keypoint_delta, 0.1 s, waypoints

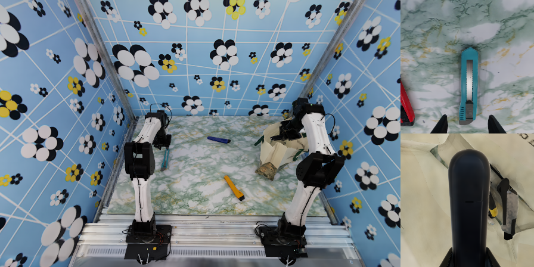R 443 686 543, -3 98 22, 20 22 -95, 27. L -211 797 546, 0 100 -1, 100 0 -2, 39. Camera 885, 0 77 64, 100 0 0

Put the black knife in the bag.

R505570496466503473474497503 L500499500505501500496501500
